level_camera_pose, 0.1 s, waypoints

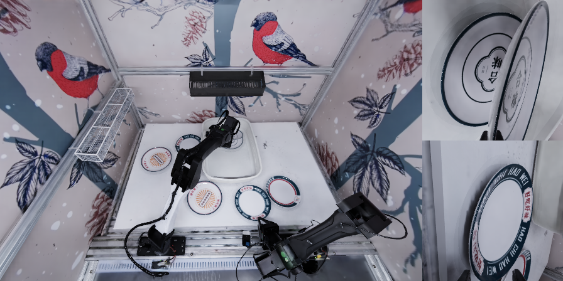R 220 805 207, -19 61 77, -6 -79 61, 34. L 98 758 654, 16 79 59, 22 -62 76, 4. Camera 868, 0 76 65, 100 0 0
R555701302481561577494421561034 L524690414516579559522438576004

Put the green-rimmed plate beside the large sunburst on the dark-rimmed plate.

R559701304486558580488418557034 L525685417517573566519432571000
